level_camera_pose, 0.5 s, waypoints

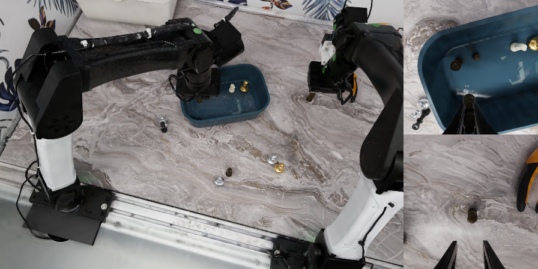R 310 641 414, 3 98 19, 99 -1 -11, 31. L -9 627 391, 2 98 22, 100 0 -6, 12. Camera 722, -1 92 40, 100 1 0
R578660353503598519599499489031 L498657348502598522600500494012

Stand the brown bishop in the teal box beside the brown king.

R578663355503598522599500488032 L498661350499597523600501500000
